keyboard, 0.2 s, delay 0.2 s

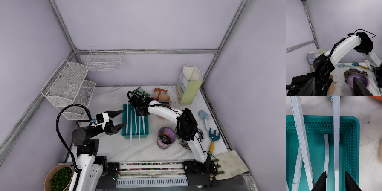R -9 770 487, -3 90 44, 100 -1 8, 30. L -100 502 286, 92 -18 34, 37 22 -90, 56. Camera 877, 0 76 65, 100 0 0

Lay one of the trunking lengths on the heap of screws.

R> f10 w5 L> x1
